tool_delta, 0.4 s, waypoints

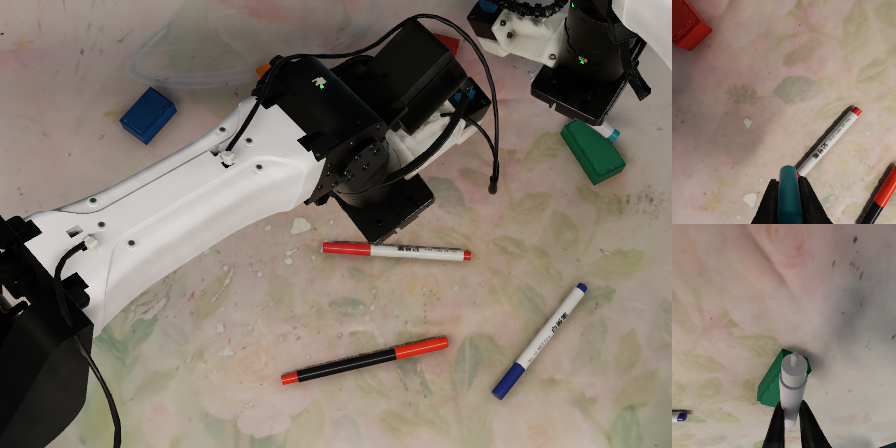R 208 782 388, 10 99 0, 55 -6 83, 11. L 25 780 296, 21 97 14, 57 0 -82, 13. Camera 855, -3 94 33, 100 3 0

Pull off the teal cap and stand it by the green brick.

R471497522503472471489 L500499489500503500487
